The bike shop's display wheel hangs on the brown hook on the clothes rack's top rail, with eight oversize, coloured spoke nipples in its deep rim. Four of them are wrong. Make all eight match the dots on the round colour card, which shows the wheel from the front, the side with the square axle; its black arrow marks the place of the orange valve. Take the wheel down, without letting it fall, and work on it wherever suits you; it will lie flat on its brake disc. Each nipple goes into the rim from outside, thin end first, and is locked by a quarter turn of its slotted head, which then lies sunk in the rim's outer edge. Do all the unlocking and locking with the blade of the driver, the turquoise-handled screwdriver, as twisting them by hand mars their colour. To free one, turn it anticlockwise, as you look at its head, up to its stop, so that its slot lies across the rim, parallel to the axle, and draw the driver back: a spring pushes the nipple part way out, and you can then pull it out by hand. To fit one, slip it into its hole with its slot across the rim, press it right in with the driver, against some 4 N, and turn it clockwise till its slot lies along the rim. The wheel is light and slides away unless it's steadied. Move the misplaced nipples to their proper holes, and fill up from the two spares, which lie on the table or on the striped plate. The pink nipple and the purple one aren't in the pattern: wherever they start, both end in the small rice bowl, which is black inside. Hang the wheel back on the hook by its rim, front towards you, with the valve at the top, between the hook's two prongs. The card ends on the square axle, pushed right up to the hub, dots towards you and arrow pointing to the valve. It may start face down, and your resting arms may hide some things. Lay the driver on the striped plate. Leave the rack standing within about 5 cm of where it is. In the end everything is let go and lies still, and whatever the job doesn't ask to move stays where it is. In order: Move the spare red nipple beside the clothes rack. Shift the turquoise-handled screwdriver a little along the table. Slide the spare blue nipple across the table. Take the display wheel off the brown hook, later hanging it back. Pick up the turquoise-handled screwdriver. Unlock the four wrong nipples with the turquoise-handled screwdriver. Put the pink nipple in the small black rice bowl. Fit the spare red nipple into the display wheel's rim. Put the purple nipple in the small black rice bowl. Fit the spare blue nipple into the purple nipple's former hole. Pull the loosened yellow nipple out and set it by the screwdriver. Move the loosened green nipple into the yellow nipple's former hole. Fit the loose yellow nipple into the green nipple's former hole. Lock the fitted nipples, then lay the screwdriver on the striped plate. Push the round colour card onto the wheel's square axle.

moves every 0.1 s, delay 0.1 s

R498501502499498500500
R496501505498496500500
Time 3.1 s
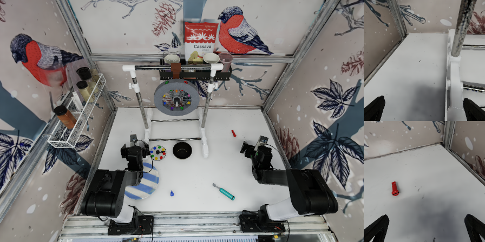C551 R608702374525538589595507470100 L436698369471537588596511527099

R489503512494491499486
R483504519491487498486
R478504526489483497479
R475509526487480497486
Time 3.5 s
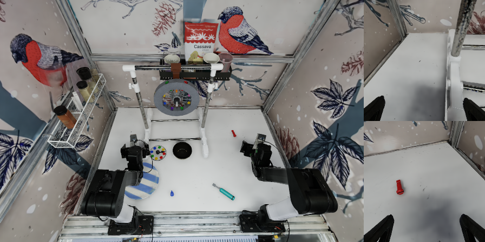C551 R604701379517543589598505479081 L436698369471537588596511527099

R474514523484479497481
R475515520484479497487
R480513513487483497493
R482512510489485498487
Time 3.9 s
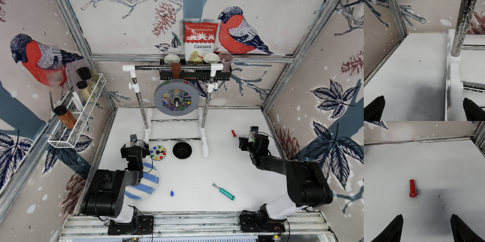C551 R597703387502553585600501497061 L436698369471537588596511527099

R484512508490487498487
R485510509491488498493
R488507509493490498500
R489505508494491499500
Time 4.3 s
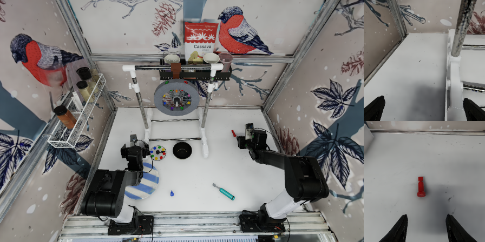C551 R594706389495559580600500507049 L436698369471537588596511527099

R491505505495493499500
R491504505495493499494
R491504506495493499494
R490503508496492499500
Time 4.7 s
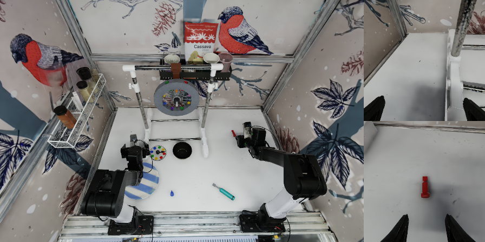C551 R592707391491563577599499512044 L436698369471537588596511527099

R491503507496493499500
R492503504497495500500
R494502502498496500500
R495502502499497500500
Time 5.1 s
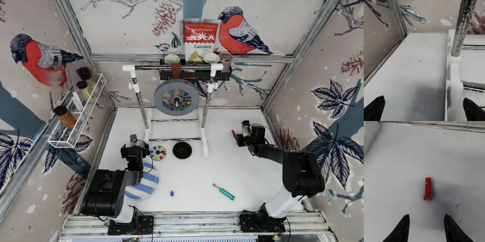C551 R591707392489565575599499515044 L436698369471537588596511527099

R495501502
R495501503
R496500502
R497499502
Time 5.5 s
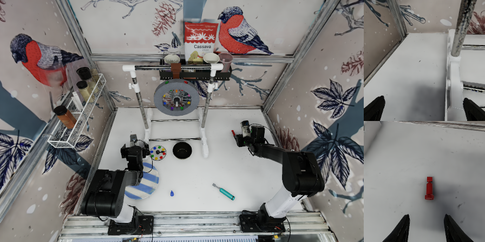C551 R590708392488565575599499517044 L436698369471537588596511527099

R498499501
hold
hold
hold
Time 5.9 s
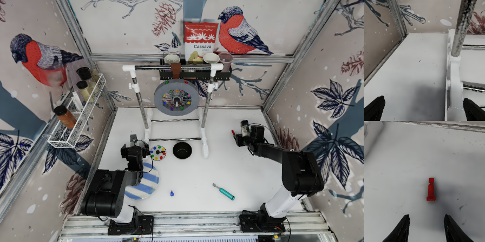C551 R589708392487565575598499518044 L436698369471537588596511527099

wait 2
R501503503
R501506506
R501513514500502500500
R502516520501503500500
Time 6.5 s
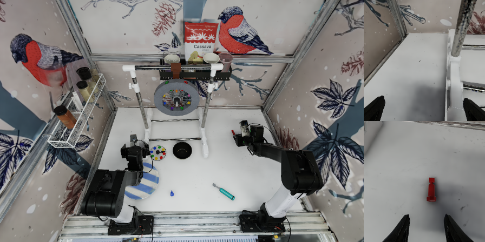C551 R589711393487567573598500518044 L436698369471537588596511527099

R502510519502503500500
R503507519503504500495
R504504518504505500495
R504504519505505500500
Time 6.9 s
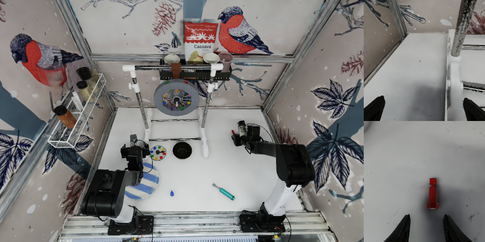C551 R589716398487568572598500518040 L436698369471537588596511527099

R505505515504505500500
R505504511503505500500
R505502509503504500500
R504502508504504500500
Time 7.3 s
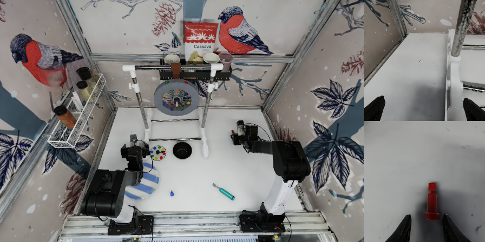C551 R589719400488568573599500517040 L436698369471537588596511527099

R504504507503504500500
R504502506503504500500
R504503505503503500500
R504502505503503500500
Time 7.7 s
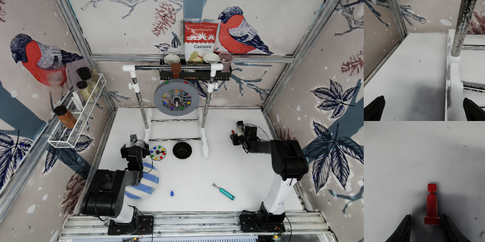C551 R589721401488567573599500516040 L436698369471537588596511527099

R504501505503503500500
R504501503502503500500
R504501502501503500500
R504501501501503500500
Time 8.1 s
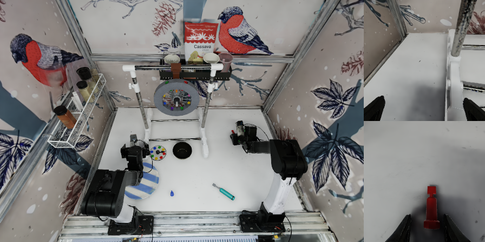C551 R589721402488566574599500516040 L436698369471537588596511527099

R504501501501503500500
R504501501501503500500
R504501501501503500500
R503501500
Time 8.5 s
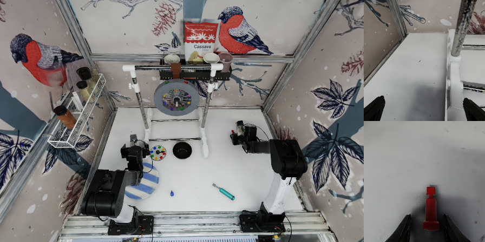C551 R589721403489565575599500515040 L436698369471537588596511527099

R503501499
R501501498
R501502498
R500502498
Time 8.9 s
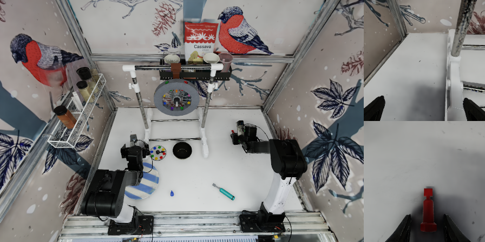C551 R590721403490565575599500513040 L436698369471537588596511527099

R500502498
hold
hold
hold
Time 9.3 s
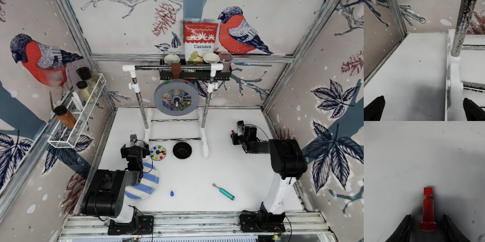C551 R590721403490565576599500513040 L436698369471537588596511527099

hold
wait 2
R502501497499500500488
R503501495499500500488
R503501495499500500493
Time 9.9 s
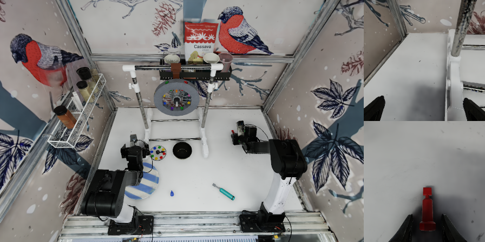C551 R590721403491564576599499513029 L436698369471537588596511527099

R501501495
R500501495
R500501495
R500501496
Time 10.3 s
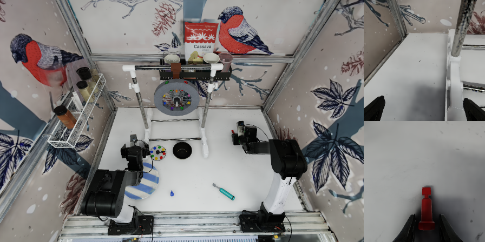C551 R590721403491564576599499512029 L436698369471537588596511527099

R500501496
R499501496
R499501496
R499501497
R499501499
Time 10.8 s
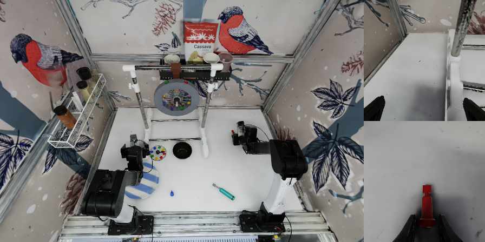C551 R590721402491565575599499513029 L436698369471537588596511527099

hold
hold
R500501500500499500471
R500501500500499500471
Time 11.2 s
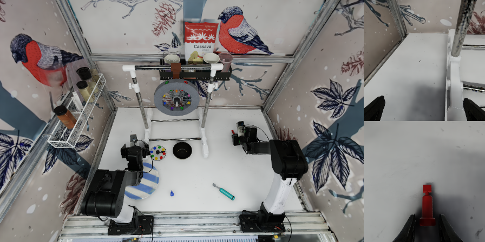C551 R590721402491565575599499513018 L436698369471537588596511527099

R499501500500500500482
R499501500500500499482
R500501500500500499482
R502501500
R502501500
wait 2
R501495500
R501490500
R498478497500502500490
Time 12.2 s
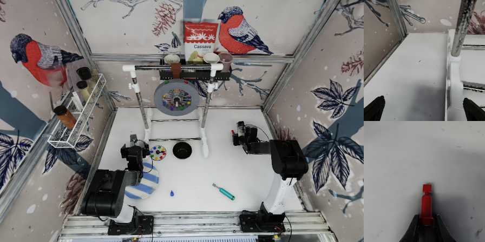C551 R590721401490566575599499514018 L436698369471537588596511527099

R496467494
R488467486502507500490
R478469481505511501490
R475476480506513501490
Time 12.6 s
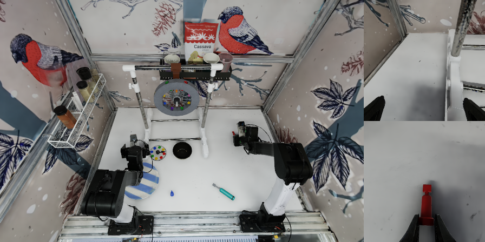C551 R587717394493569572599499511018 L436698369471537588596511527099

R476481480506516502490
R480480482507519502490
R480479481509520502490
R486477490510517502490
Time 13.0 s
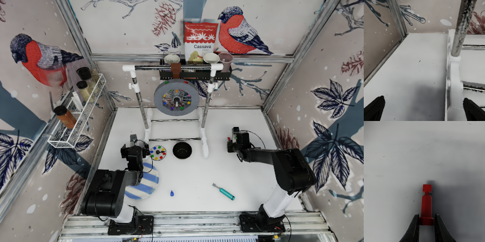C551 R577718382500572570600498502018 L436698369471537588596511527099

R487478490510518502490
R486479488510520503490
R481480481509521503490
R483481486509517503490
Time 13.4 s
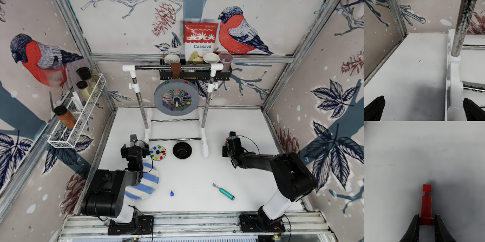C551 R570718374509571570600496491018 L436698369471537588596511527099

R486482485509519503490
R486483483509521503490
R482483477508522503490
R484482484509518503490
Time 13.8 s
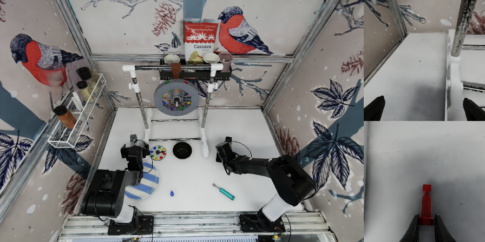C551 R563718365518571568598495480018 L436698369471537588596511527099

R485480487509520504490
R482480486510521504490
R477482481510522504490
R481487483508518502490
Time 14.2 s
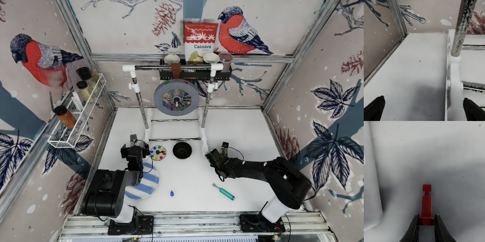C551 R556716357525570567595497468018 L436698369471537588596511527099

R487492482507518501490
R490493483507518501490
R487492484507517501490
R487491487507514501490
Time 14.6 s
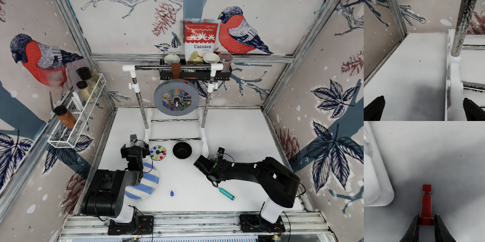C551 R550717349533571563590497456018 L436698369471537588596511527099

R493495493507512501490
R497499497507510500490
R497500500507508500490
R495500504508505501490
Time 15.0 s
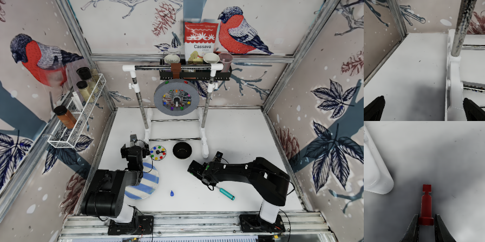C551 R549719345539571559586496448018 L436698369471537588596511527099

R495498507508503501490
R495498509508502501490
R494500509508502501490
R494501509508501501490
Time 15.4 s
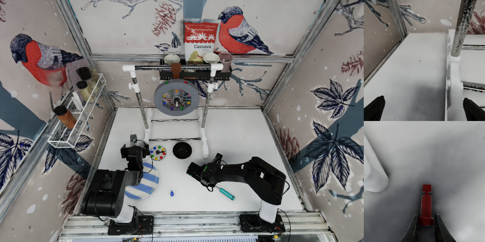C551 R549721344540570559585496447018 L436698369471537588596511527099

R494502509508501501490
R494502508507501502490
R495501507506501502490
R495501505505501502490
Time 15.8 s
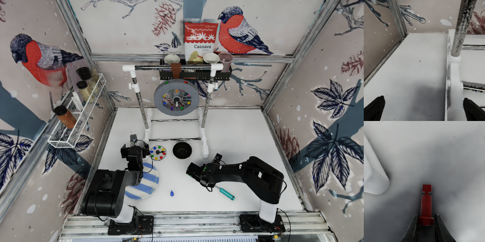C551 R549721345541568561585497447018 L436698369471537588596511527099

R495501505504501502490
R495501505504501502490
R495501505504501502490
R495501504504501502490
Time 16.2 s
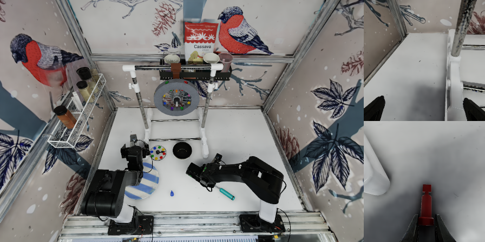C551 R549721346541567562584498446018 L436698369471537588596511527099

R495501502502501502490
R496500501
R496500501
R496500500
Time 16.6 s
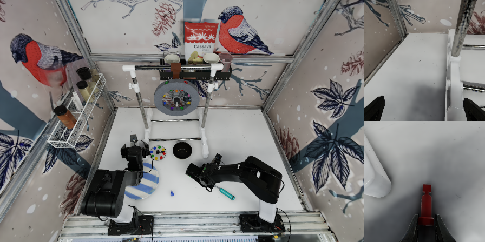C551 R549721346541566563584500446018 L436698369471537588596511527099

R496500500
R497500500
R498500500
hold
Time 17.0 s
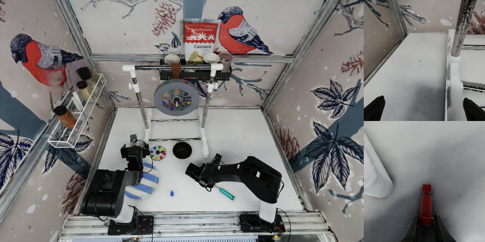C551 R548721347541566563584501445018 L436698369471537588596511527099

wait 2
R500500499500499500522
R500500499500499500522
R500500499500500500519
R504500498
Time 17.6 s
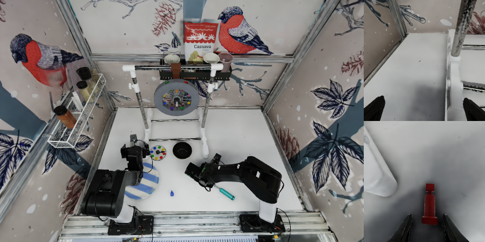C551 R547721347539567564584503446038 L436698369471537588596511527099

R504500498
R504500498
R504495498
R504489498
R505478497498499498500
R504466497499498499500
